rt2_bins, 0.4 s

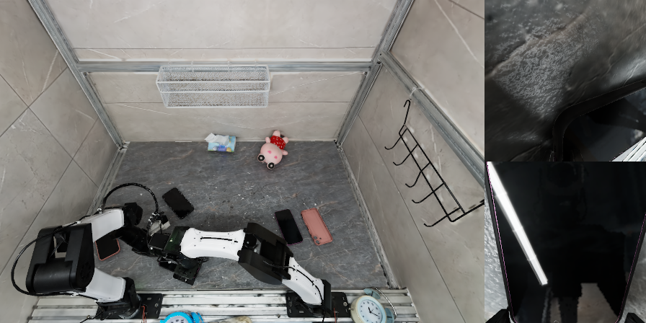R 115 107 26, 2 -2 -100, 94 -33 3, 73. L 162 236 16, -18 -51 -84, -26 -80 55, 13. Camera -117 -57 888, 64 -1 -77, -1 -100 0

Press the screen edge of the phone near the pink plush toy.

0 128 126 124 127 128 128 34 128 128 128 128 128 128 218
